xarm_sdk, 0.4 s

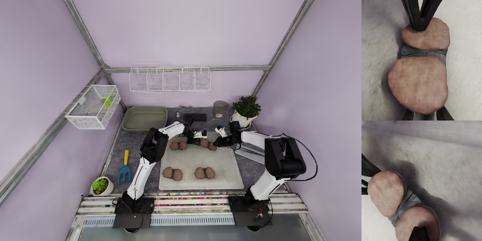R 346 -187 39, 19 58 -79, 27 -81 -53, 0. L 365 -75 30, -18 -65 -74, -98 21 5, 23. Camera -52 57 795, 63 0 -77, -1 -100 -1
right.set_servo_cartesian([346.1, -187.3, 39.1, -146.2, -17.9, 6.7])
right.set_gripper_position(0)
left.set_servo_cartesian([365.1, -75.5, 30.3, 175.8, -42.5, -99.5])
left.set_gripper_position(215)

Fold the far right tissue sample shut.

right.set_servo_cartesian([338.2, -189.5, 29.4, -147.0, -15.8, 6.9])
left.set_servo_cartesian([359.4, -110.0, 84.7, 177.6, -43.7, -101.3])
left.set_gripper_position(205)
